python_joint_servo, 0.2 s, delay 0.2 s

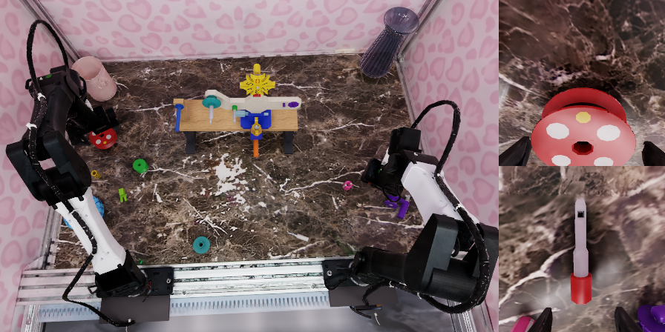R joints -16 82 45 -41 3 13, 249 -383 41, 15 -8 -98, -49 -87 0, 53. L joints 18 135 116 -72 0 -10, 434 438 40, -3 -1 -100, 46 -89 -1, 92. Camera 5 -2 879, 34 -1 -94, -4 -100 0
right.servo_j([-0.279, 1.431, 0.780, -0.719, 0.044, 0.232])
right.gripper.move(0.053)
left.servo_j([0.309, 2.365, 2.029, -1.251, -0.003, -0.167])
left.gripper.move(0.092)

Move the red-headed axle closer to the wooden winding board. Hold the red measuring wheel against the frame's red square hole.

right.servo_j([-0.278, 1.481, 0.742, -0.598, 0.051, 0.233])
left.servo_j([0.317, 2.359, 1.967, -1.165, 0.001, -0.168])
